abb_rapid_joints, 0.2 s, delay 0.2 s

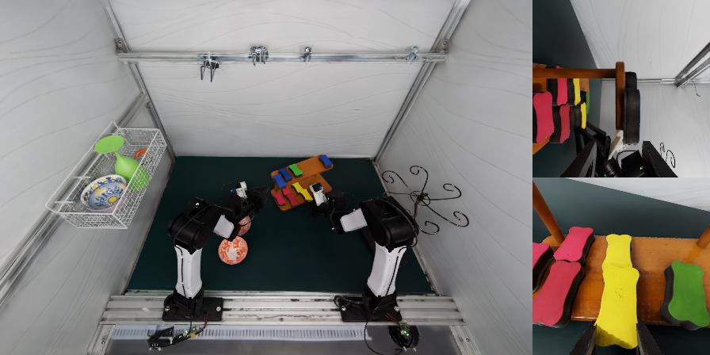R joints 15 112 41 43 -14 -7, 439 -153 39, 77 44 -46, 49 -87 -1, 30. L joints -24 114 39 74 20 -89, 415 53 141, 71 -70 -1, -1 -2 100, 40. Camera -150 53 875, 66 0 -75, 0 -100 0
T_ROB_R: MoveAbsJ [14.8,111.9,40.6,43.0,-13.5,-6.5], vmax, fine, tool0;
T_ROB_R: g_MoveTo 29.8;
T_ROB_L: MoveAbsJ [-24.1,114.0,39.4,74.0,20.0,-88.8], vmax, fine, tool0;
T_ROB_L: g_MoveTo 39.6;

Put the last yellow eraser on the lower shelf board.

T_ROB_R: MoveAbsJ [15.8,116.4,45.8,40.4,-12.7,-6.1], vmax, fine, tool0;
T_ROB_R: g_MoveTo 24.3;
T_ROB_L: g_MoveTo 39.8;
